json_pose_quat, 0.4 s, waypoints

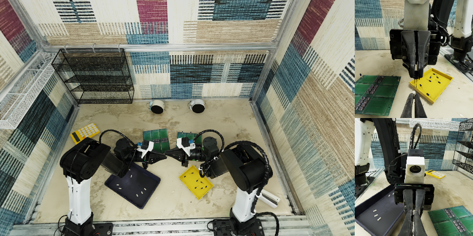R 275 -27 155, 8 100 1, 100 -8 2, 4. L 278 -5 112, -9 -100 0, -100 9 1, 3. Camera -127 -61 884, 63 -1 -77, -3 -100 -1
{"right": {"position": [0.275, -0.027, 0.155], "rotation": [0.476, -0.512, -0.483, -0.528], "gripper": 0.004}, "left": {"position": [0.278, -0.005, 0.112], "rotation": [0.524, 0.481, -0.518, 0.475], "gripper": 0.003}}

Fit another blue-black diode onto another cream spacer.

{"right": {"position": [0.276, -0.026, 0.136], "rotation": [0.485, -0.529, -0.474, -0.511], "gripper": 0.000}, "left": {"gripper": 0.000}}
